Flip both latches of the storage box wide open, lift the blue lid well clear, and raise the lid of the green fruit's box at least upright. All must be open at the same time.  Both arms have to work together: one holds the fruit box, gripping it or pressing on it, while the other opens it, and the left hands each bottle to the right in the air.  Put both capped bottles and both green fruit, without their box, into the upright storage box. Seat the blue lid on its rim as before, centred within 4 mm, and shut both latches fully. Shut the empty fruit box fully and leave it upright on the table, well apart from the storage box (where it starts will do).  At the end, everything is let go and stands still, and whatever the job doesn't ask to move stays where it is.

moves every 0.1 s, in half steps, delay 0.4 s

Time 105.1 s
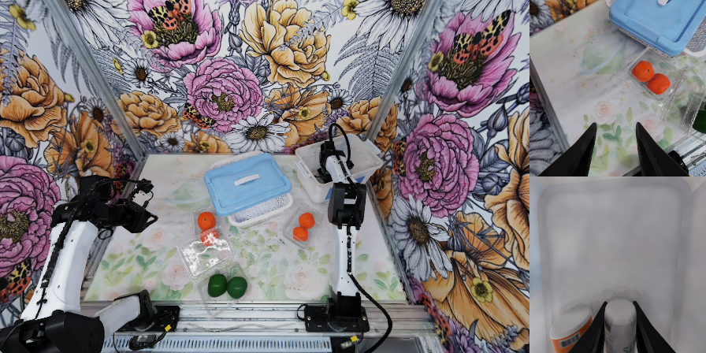C550 R581711419529593522539510409032 L408663347525584549586504449051

R498494500
R498494502
hold
hold
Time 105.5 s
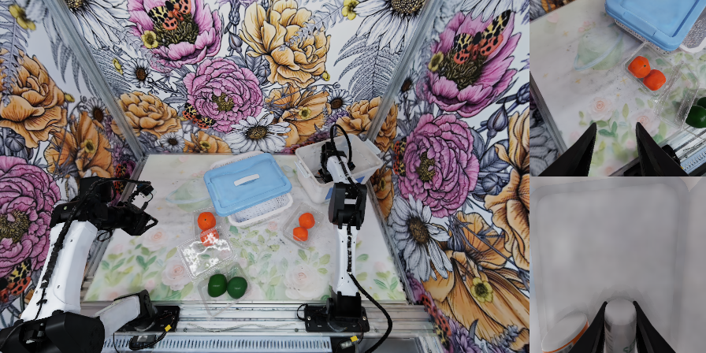C550 R582712419530593521537509408032 L408664344526585545586500449051

hold
hold
hold
R502500500500500500518
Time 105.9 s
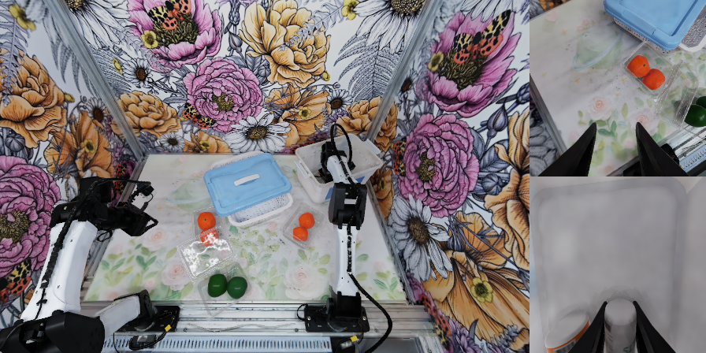C550 R582712419530593521537509408032 L409664344527585545586500449051

R502500500500500500518
R502500500500500500513
hold
hold
hold
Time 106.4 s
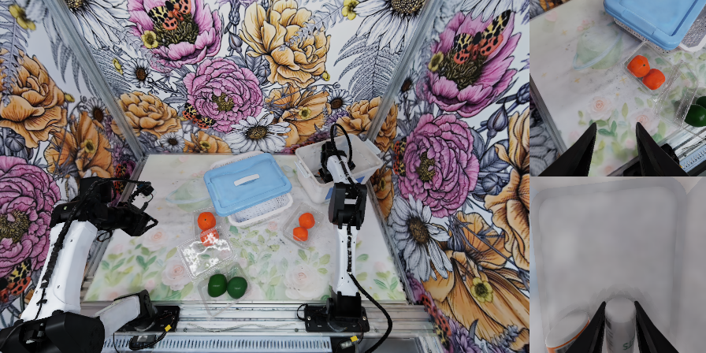C550 R582711419530593521537509408042 L409664344527585545586500449051

R498474502504500500500
R498448504508500499500
R497402508514500499500
R497358512520500496500
R496320517532500495500
R494300517542500494500
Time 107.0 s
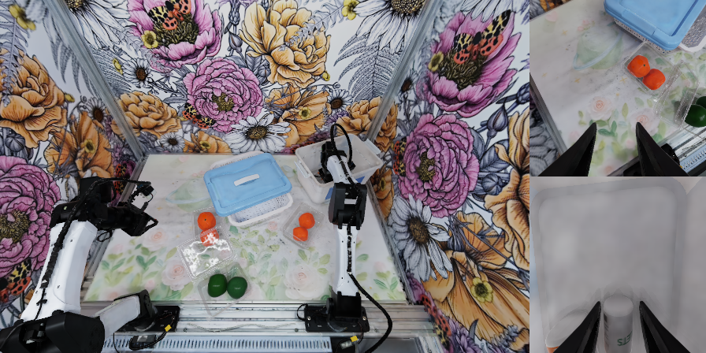C550 R582711419530593521537509408049 L408664344526585545586500449051

R492298505546500493500
R492306503548500493500
R487348489536496494529
R482388484525492493529
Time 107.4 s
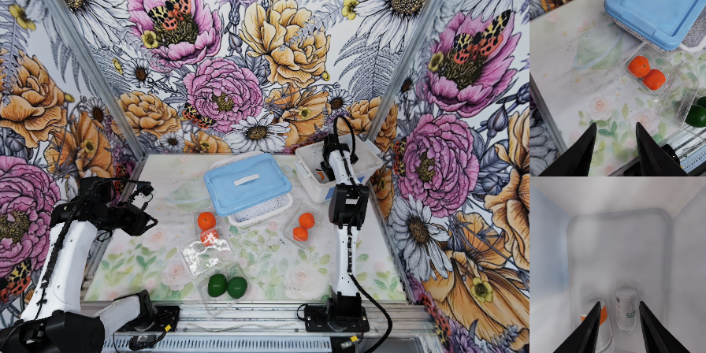C550 R582698421530591528537516409049 L408664345526585545586500449051

R444420447510472495516
R409434417497454492500
R379434392493438493500
R362426391495428494500
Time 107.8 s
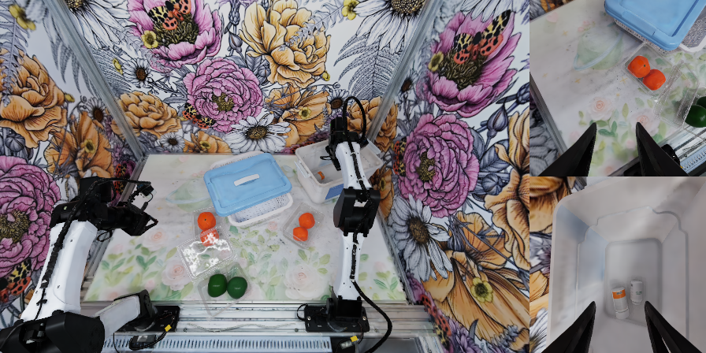C550 R582671421533583545538532413070 L408664345526585545586500449051

R362444385493426495500
R363466381489424493500
R367496375485424491500
R369508372483424492500
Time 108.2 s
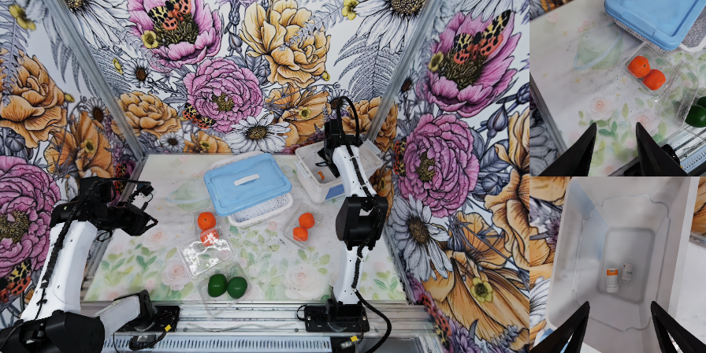C550 R570665407527584546555526421078 L408664345526585545586500449051

R371516372485426491500
R373520374487428491500
R377526374487430491500
R381530373487430491500
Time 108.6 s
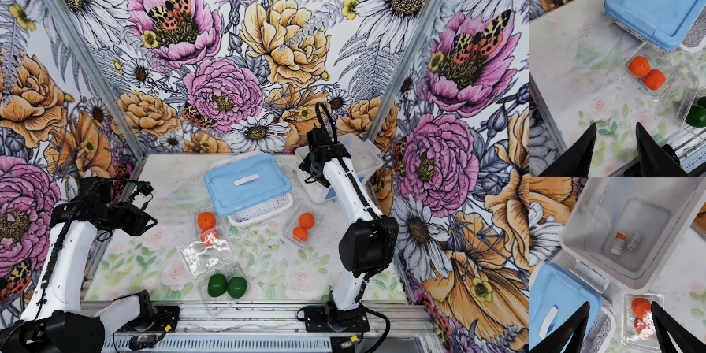C550 R546661386512587547584517448078 L408664344526585545586500449051

R383536375487432491500
R385540373489434491500
R387544373489434493500
R389544374489436491500
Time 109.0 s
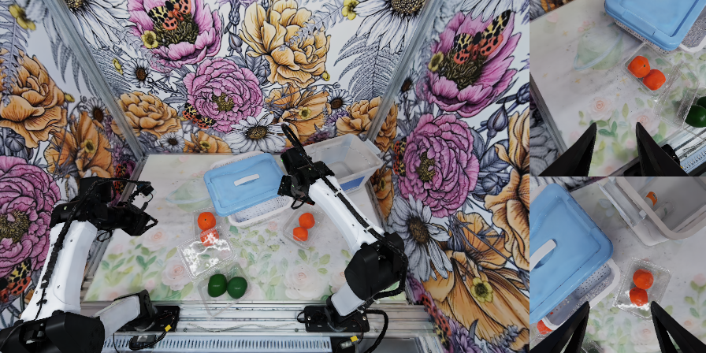C550 R528665369502590543597509477078 L408664345526585545586500449051

R389542378491436493500
R388542381491438493500
R387554379489436489500
R385560379489436487500
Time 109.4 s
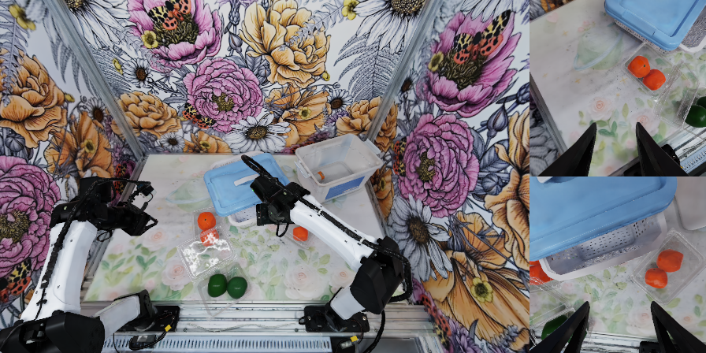C550 R508673349495593535599501512078 L408664345526585545586500449051

R385552379489436487500
R382536383491436491500
R391520398492444497500
R408516409492450497500
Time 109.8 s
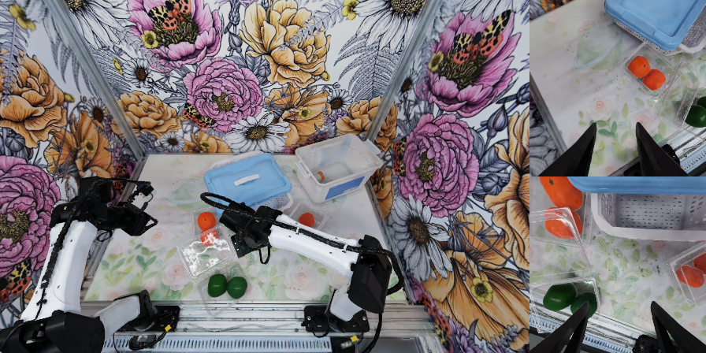C550 R490680329491595529589495545078 L408664345526585545586500449051

R439512432494462497500
R458508446493470495500
R480504466494482497500
R494500479494488497500
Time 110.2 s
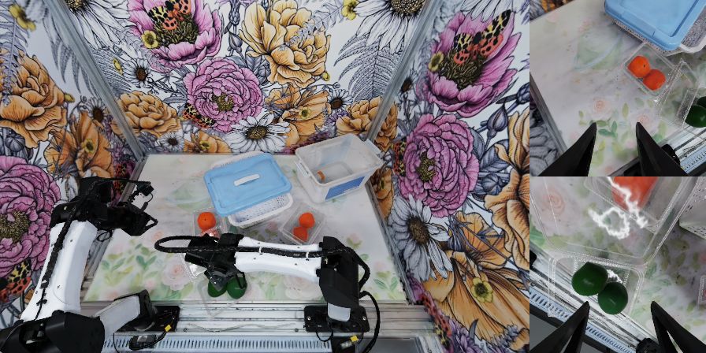C550 R472687311490597522569491571078 L408664345526585545586500449051

R500500484494494499500
R503500486494494499500
R501500486494496501500
R501500486494496501500
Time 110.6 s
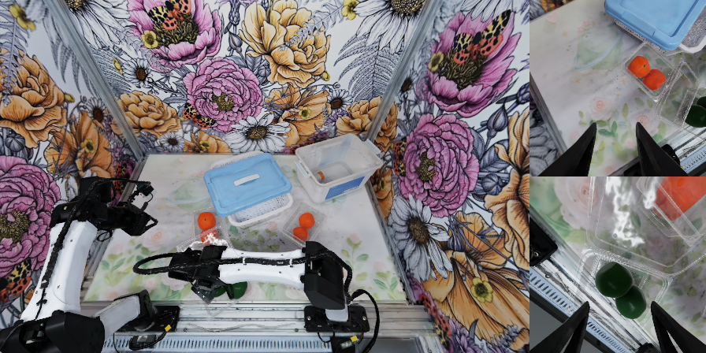C550 R465689305489597520559490580078 L408664345526585545586500449051

R501500488496496500500
R501500490
R501498494
hold
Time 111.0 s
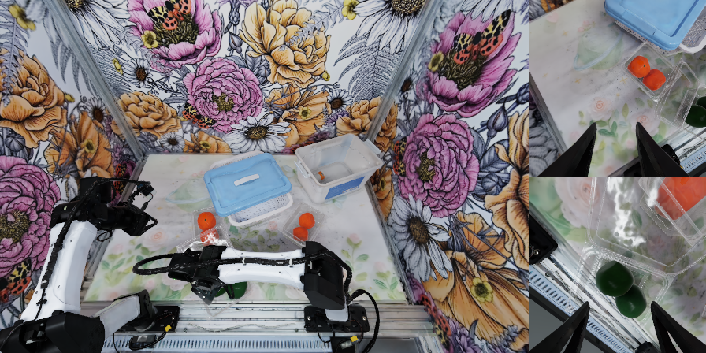C550 R465689304489598519559491580078 L408664345526585545586500449051

hold
hold
hold
R502510498500498500511
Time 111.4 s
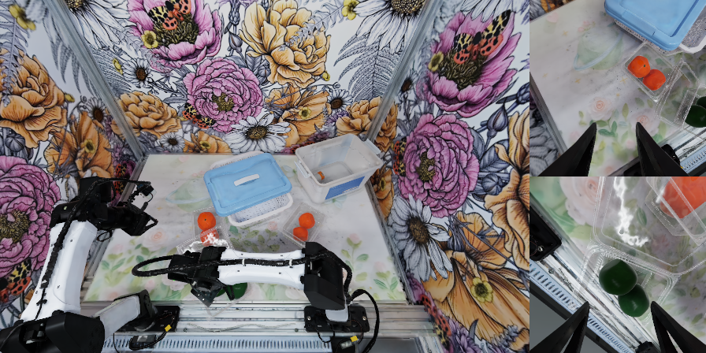C550 R465689303489598517557492582078 L408664345526585545586500449051

R501520494500498500511
R500534498500498500506
R494538501
R486540505
R485544510
